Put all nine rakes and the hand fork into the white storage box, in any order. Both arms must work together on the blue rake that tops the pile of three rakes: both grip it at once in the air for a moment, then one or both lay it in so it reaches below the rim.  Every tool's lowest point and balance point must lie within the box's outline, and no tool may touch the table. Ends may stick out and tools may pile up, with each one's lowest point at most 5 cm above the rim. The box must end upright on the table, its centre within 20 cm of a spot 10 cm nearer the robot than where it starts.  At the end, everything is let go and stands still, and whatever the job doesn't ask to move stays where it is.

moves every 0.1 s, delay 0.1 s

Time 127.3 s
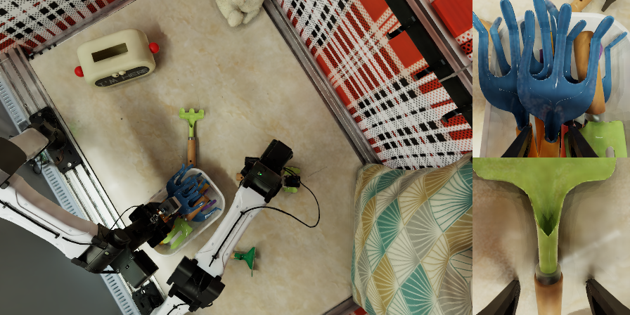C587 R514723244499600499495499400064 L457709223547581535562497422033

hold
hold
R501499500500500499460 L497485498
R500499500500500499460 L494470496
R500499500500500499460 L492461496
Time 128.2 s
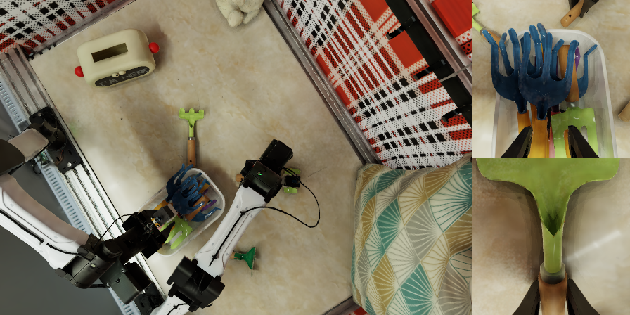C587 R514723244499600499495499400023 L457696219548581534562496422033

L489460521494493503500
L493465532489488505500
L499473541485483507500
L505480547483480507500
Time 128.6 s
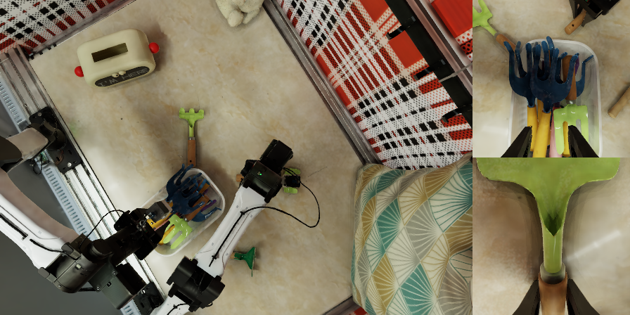C587 R514723244499600499495499400023 L456687222543584532568492427033

L505488546482480507500
L503494541482481508500
R500485500 L503495536483482507506
R500470501 L503493533483482507506
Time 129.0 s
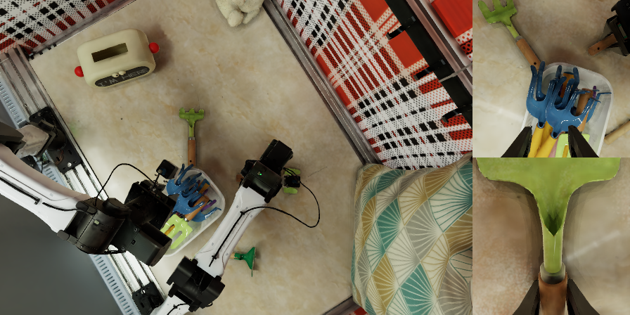C587 R514723244499600499495499400023 L461686238530592527584488446035

R501468501 L501492523487486505500
R498467497500500500490 L500495521488487506500
R495471492498500501490 L500500521490488507500
R494471491498500501490 L501504522490488508500
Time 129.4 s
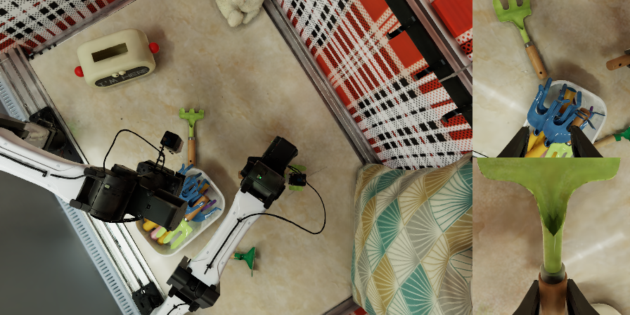C587 R516711246502600504495504400023 L464684246524595519591484462039

R496464494502500498490 L502509526491486509500
R496463494504500497490 L501511525491486510500
R496459494505500496490 L501512524491486510500
R494447494508498494490 L501521522492486510500
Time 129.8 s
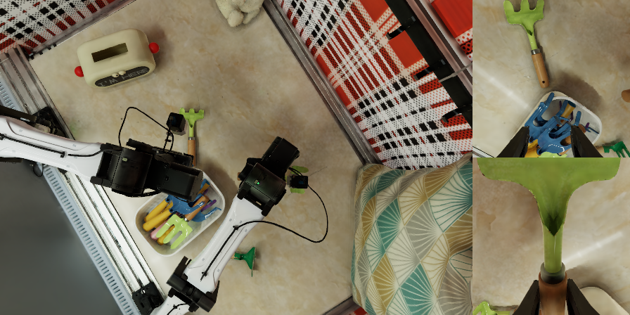C587 R515702245503600505495505400023 L468686255516598513597487478039

R491439494509497493490 L500529522492486510500
R488438494509495492490 L499535520492487509500
R480449489506492494490 L499541515494490508500
R473460486502489496490 L499546511495492506500
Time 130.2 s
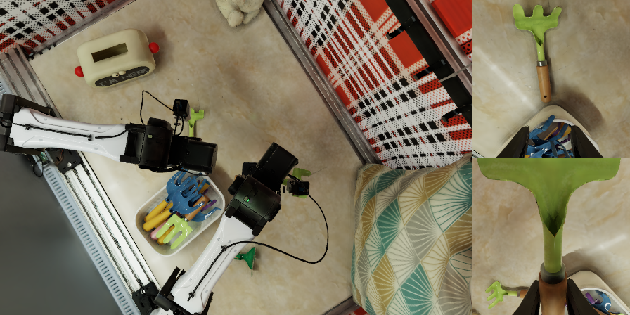C587 R512688243507599511496512401023 L469694263506600508600494493039

R468467482499487497490 L500549507495493505500
R476476487499489497490 L501538504496495503500
R473483484498488497490 L502522503497496501500
R470488481496487498490 L501509501
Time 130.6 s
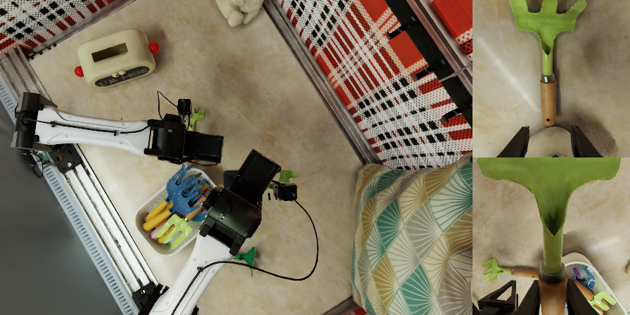C587 R503679239507599511506511401023 L469707266500600505600500499039

R465489478495485498490 L498503501
R463486480498484496490 L496503501
R462487478499483495490 L494503502
R463489478500483495490 L494503502
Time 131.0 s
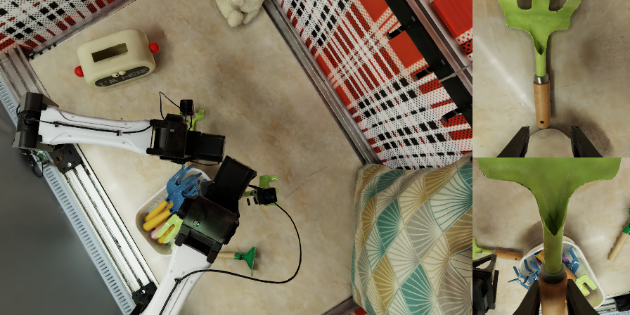C587 R491678232505600505520504402023 L471708265502600504600498500039

R466489481502483494490 L494502502
R466491482504484493490 L496500502
R466493482504484492490 L498498501
R466497483505484492490 L499498500
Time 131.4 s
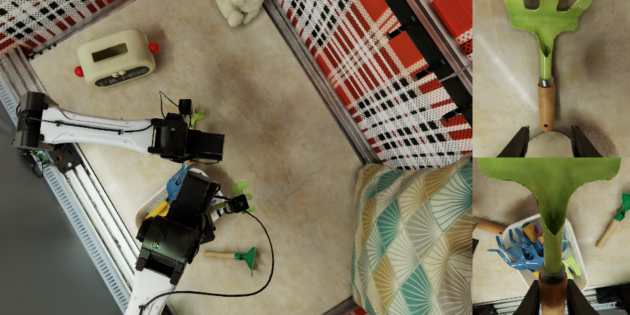C587 R478676223507600504535501407023 L469709266500600503600500501039

R467500484505484492490 L500497500
R469504485505485492490 L500497500
R474515488505487493490 L500497500
R479524492505489493490 L500497500
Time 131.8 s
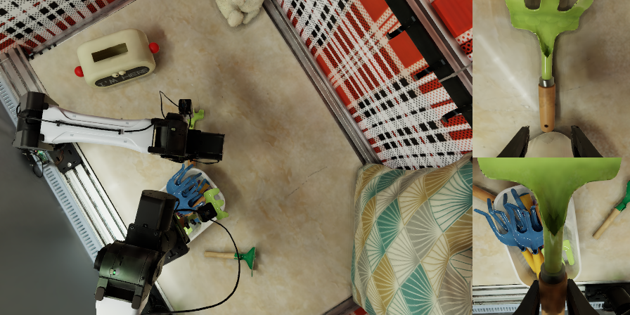C587 R465677216511599506550499414023 L469709266500600503600500501039

R485529495505492494490 L500497500
R492521501506494495490 L500497500
R496517505507496496490 L500497500
R499514507507498496490 L500497500
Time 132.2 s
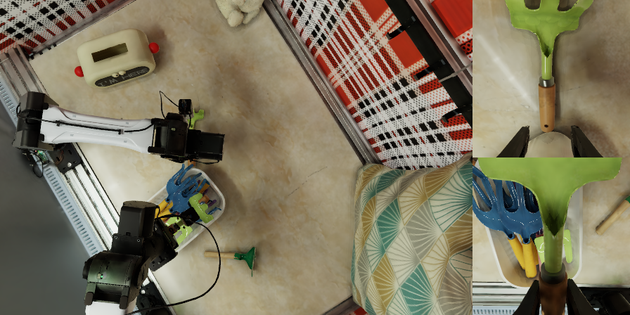C587 R459686211514599505558496419023 L469709266500600503600500501039

R498516505506498497490 L500497500
R498514504505498497490 L500498500
R499511504505498497490 L500498500
R499508505506499497490 L500498500
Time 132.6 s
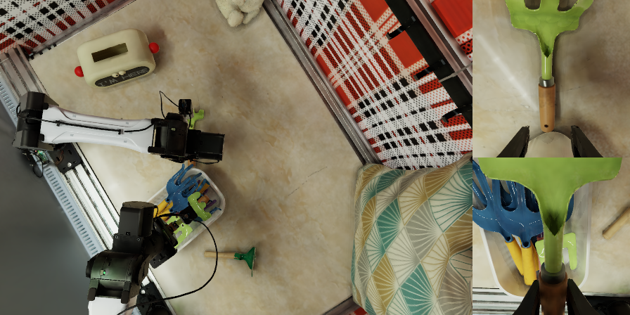C587 R458691211515599507560497420023 L469709266500600503600500501039

R499507504506499498490 L500498500
R500507503505499498490
R500506503505499498490
R499506503504499498490
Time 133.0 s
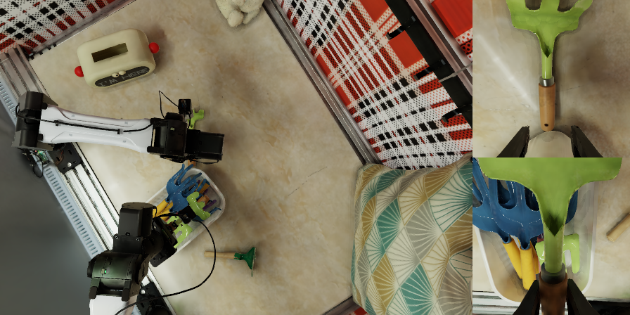C587 R457695211516598508561497421023 L469709266500600503600500501039

R499504503504499498490
R500501503504499498490
R501500502504500498490
R502499502504500498490
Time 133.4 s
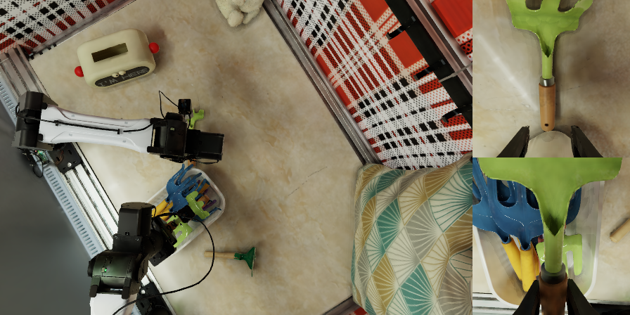C587 R456696211516598509561497421023 L469709266500600503600500501039

R502499501503500498490
R502499501503500499490
hold
hold
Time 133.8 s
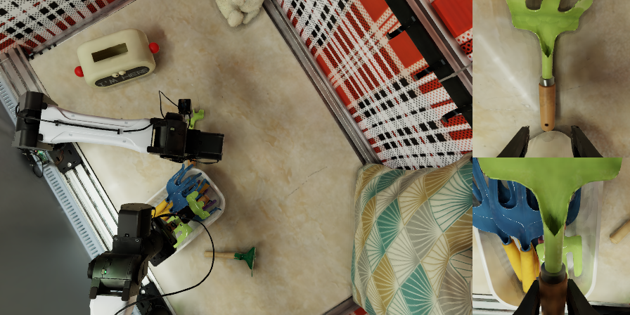C587 R457696211516598510561498421023 L469709266500600503600500501039

hold
hold
hold
hold
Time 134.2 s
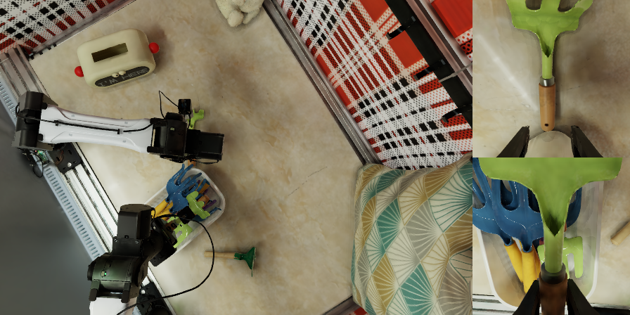C587 R457696212517598512561499421023 L469709266500600503600500501039

R500504500
R500507500
R500508500
R500508501
R500508502
R500508502
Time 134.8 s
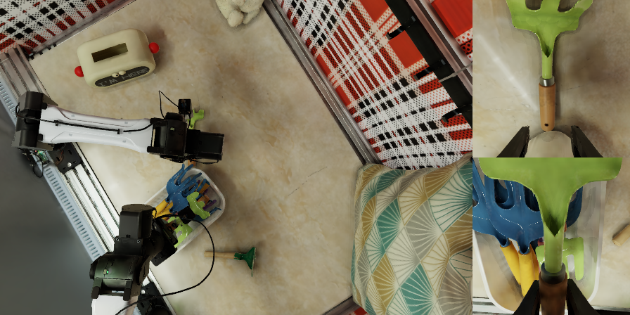C587 R457698211517598511561499421022 L469709266500600503600500501039

R500508501
R500509502
R500509501
R500509502
